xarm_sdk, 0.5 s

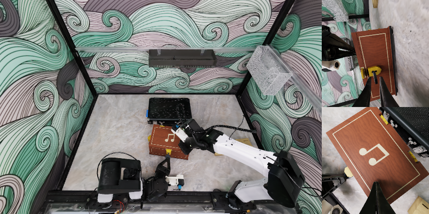R 242 -61 124, 35 37 -86, 72 -69 -1, 0. L 173 10 74, 91 -39 -17, -11 18 -98, 18. Camera -139 40 871, 65 1 -76, 0 -100 0
right.set_servo_cartesian([242.0, -61.2, 124.1, -179.4, -30.4, 45.7])
right.set_gripper_position(0)
left.set_servo_cartesian([173.0, 10.3, 74.4, -99.8, 6.9, -114.4])
left.set_gripper_position(168)

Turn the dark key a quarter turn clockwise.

right.set_servo_cartesian([241.1, -62.2, 122.3, -179.7, -29.1, 45.5])
left.set_servo_cartesian([159.7, 15.2, 76.9, -99.8, 5.0, -112.8])
left.set_gripper_position(171)
